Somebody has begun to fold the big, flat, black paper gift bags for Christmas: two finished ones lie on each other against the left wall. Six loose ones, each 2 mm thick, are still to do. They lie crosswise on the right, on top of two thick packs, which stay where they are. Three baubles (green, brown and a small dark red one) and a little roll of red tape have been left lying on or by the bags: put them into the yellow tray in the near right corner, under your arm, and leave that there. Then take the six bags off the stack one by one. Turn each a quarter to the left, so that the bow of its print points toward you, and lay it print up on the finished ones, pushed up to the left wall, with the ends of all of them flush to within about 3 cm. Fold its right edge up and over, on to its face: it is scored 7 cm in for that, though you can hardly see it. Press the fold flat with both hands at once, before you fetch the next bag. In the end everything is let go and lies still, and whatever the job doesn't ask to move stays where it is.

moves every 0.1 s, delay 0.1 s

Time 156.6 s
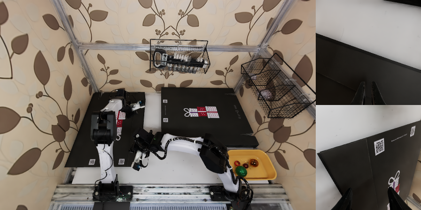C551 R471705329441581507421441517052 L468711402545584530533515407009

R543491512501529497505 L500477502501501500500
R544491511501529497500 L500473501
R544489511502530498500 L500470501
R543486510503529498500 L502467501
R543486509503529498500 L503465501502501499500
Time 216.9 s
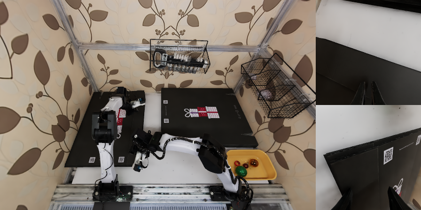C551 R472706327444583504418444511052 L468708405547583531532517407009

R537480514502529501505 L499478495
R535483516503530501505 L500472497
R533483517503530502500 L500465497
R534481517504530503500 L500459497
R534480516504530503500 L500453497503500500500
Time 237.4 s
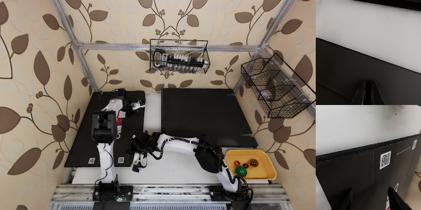C551 R466708326441581499419441502052 L469711404548582531532517407009

R522540496497502486500 L488529487491498507500
R513524496498501491500 L494517491494499503500
R509512497498500494500 L496507493495499502500
R504499499499500497500 L499498495497500500500
R508493498499500496505 L498490494497500501507
R511488498499500496505 L498482494496500501507
R516476497499500496513 L497473492496500501520
R521463497499499496511 L495464494498500501517
R526448499500500497518 L493454495501500501526
R526436502501500500513 L491445495503500501517
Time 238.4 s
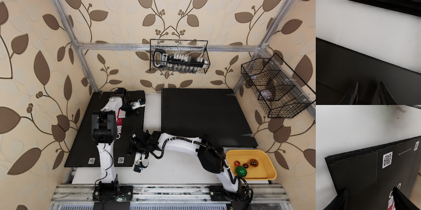C551 R470705324446584497416446503069 L469708401548584525532509406034

R523431504502500503516 L489439494504500501526
R522434507502500504510 L487436495505500501517
R518446508502500504510 L488438494505500501526
R515458506502500503505 L489443492504500500517
R511471504 L491453493504500500522
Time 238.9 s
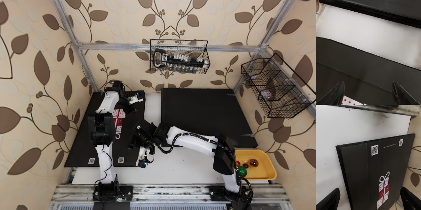C551 R476687324444583497417444503091 L466692400548584525532510406075

R508477504 L493461495504500500514
R505479505502500503500 L494466497505500500508
R504479506503501504500 L495468498506500500500
R503478506503501504500 L495468500506500500500
R503478506503501504500 L495467501507500500500
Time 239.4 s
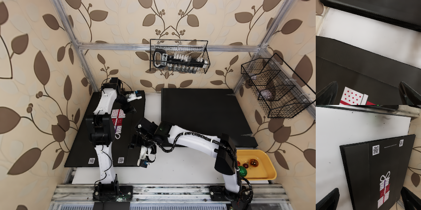C551 R477685324445583497417445503093 L465686398547585525532509406092

R502481506503501503500 L495468502508500500500
R501487504 L496473501507500500500
R500495502 L496476500506500500500
L496476500506501500500
R501503501 L496476501506500500500
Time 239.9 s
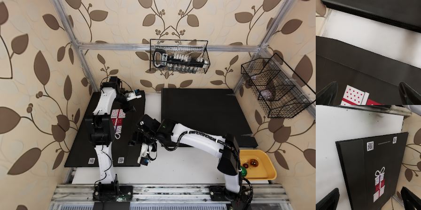C551 R478679325442581499419442502093 L464684399547584525532510406092

R500503501 L496476501506500500500
R500502501 L497478501506500500500
R500502501 L499484500505501500500
R500502501 L501492500
R499502500
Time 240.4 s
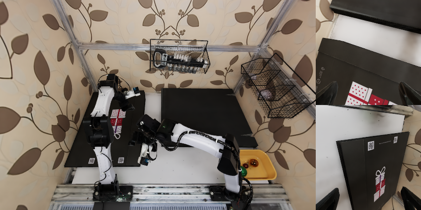C551 R478680325442582499418442502093 L463678399547583530532516407092

L501504501
L501504501
L501504501
L501504501
L501504501
L500504501
L500504501
L500504501
L500504501
L500504501
L500504501
L500503501
L500503501
L500502501
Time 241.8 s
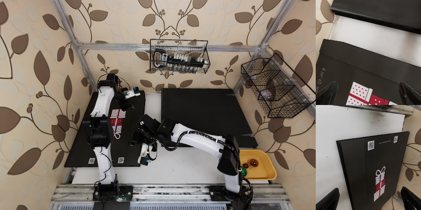C551 R478679326442582500418442502093 L463678399547583530531516406092

hold
hold
hold
hold
hold
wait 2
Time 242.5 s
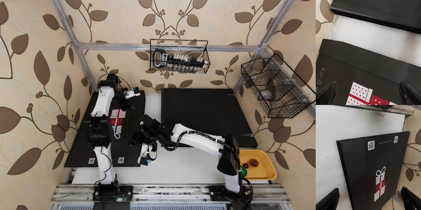C551 R478680326442582500418442502093 L463678399547583530531516406092

hold
hold
hold
hold
hold
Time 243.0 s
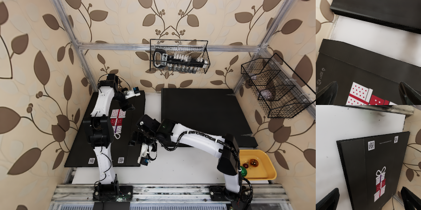C551 R478680326443582500418443502093 L463678399547583530531516406092

hold
hold
hold
hold
hold
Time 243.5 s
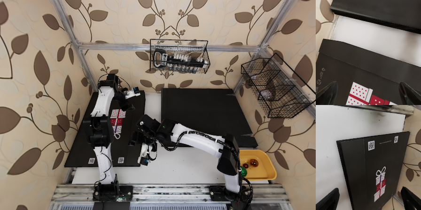C551 R478680326443582500418443502093 L463678399547583530531516406092

hold
hold
hold
hold
hold
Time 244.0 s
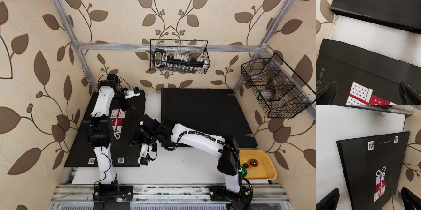C551 R478680326443582500418443502093 L463678399547583530531516406092

done
